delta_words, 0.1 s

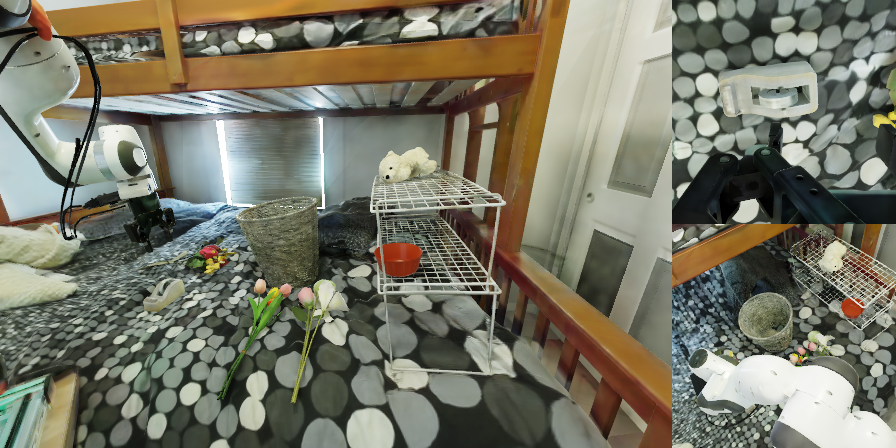R -549 303 771, 6 99 9, 29 -10 95, 67. Camera 476, 0 30 95, 100 1 0

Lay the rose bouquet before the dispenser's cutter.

R left 30 down 16 away 36 ccw 6 tipleft 2 close 1
